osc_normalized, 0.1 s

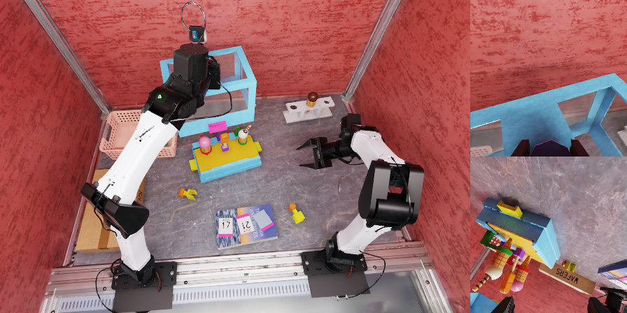R 331 -245 127, 24 72 -65, -90 -9 -43, 51. L 470 58 436, 95 -14 -28, -15 -99 0, 28. Camera -119 4 887, 53 -1 -85, -6 -100 -2

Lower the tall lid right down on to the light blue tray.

[0.000, 0.000, 0.000, 0.000, 0.000, 0.000, -0.17, -0.025, -0.027, 0.001, 0.000, 0.000, 0.000, 1.00]
